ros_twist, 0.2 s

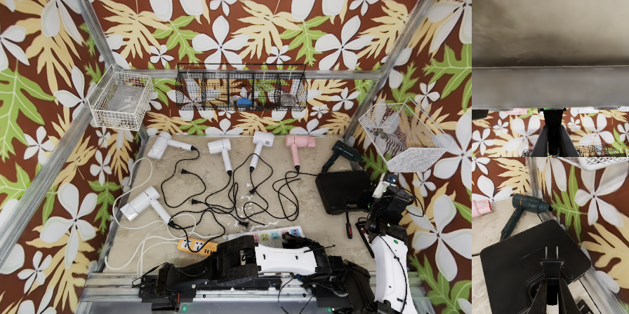R 269 -442 188, 76 -40 -51, -46 -89 1, 13. L 153 -137 59, 74 12 -66, -14 99 2, 13. Camera -108 68 887, 62 -1 -78, -1 -100 0

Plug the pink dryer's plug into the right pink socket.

right_twist: {linear: {x: 0.000, y: 0.000, z: 0.000}, angular: {x: 0.00, y: 0.00, z: 0.00}}
right_gripper: {position: 0.000}
left_twist: {linear: {x: 0.008, y: -0.008, z: 0.035}, angular: {x: -0.06, y: -0.08, z: -0.01}}
left_gripper: {position: 0.034}
